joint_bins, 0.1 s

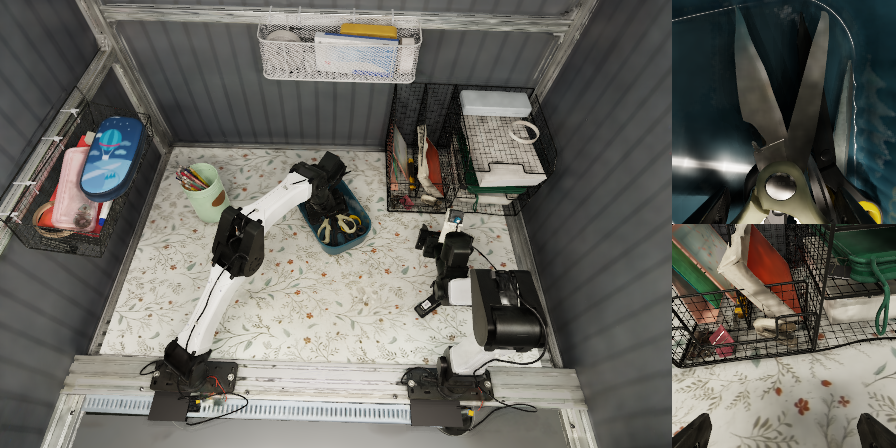R joints -1 91 21 48 5 5, 386 -317 80, 92 -8 -39, -12 -99 -6, 90. L joints -33 146 132 -60 5 -51, 460 -10 27, 17 -23 -96, 27 -92 27, 66. Camera -154 -40 963, 53 2 -85, 3 -100 0

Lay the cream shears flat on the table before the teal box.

128 128 128 128 128 128 255 128 128 126 130 128 128 187
